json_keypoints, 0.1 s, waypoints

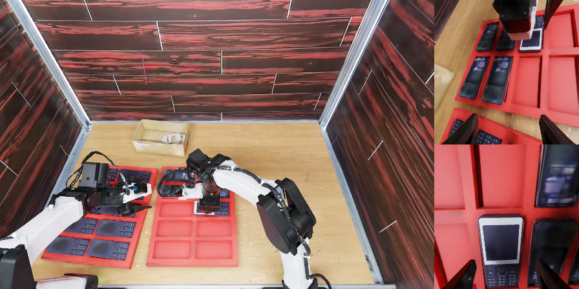R 287 -36 71, 4 15 -99, 100 0 4, 63. L 283 166 125, 32 -71 -63, -94 -17 -29, 65. Camera -109 -79 879, 63 1 -77, 0 -100 -1
{"right": {"points": [282.1, -54.2, 189.4, 245.8, -35.7, 69.0, 329.2, -36.0, 72.7]}, "left": {"points": [244.1, 250.7, 200.4, 242.7, 158.6, 112.5, 323.1, 172.9, 137.6]}}

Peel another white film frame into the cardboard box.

{"right": {"points": [276.0, -72.2, 192.3, 243.4, -35.9, 75.1, 317.9, -72.4, 72.5]}, "left": {"points": [244.0, 251.0, 200.5, 243.3, 158.5, 113.1, 322.7, 172.8, 138.2]}}
